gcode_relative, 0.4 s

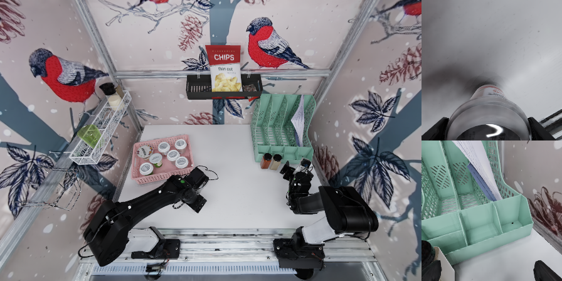R 348 -372 118, 90 -39 -21, -41 -91 -9, 85. L 183 146 79, 16 -12 -98, -61 -79 0, 72. Camera -123 64 878, 65 1 -76, 0 -100 -1

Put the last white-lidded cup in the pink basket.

T2 G91 G1 X36.7 Y28.7 Z81.3 A-0.2 B-0.5 C8.1 S68.0
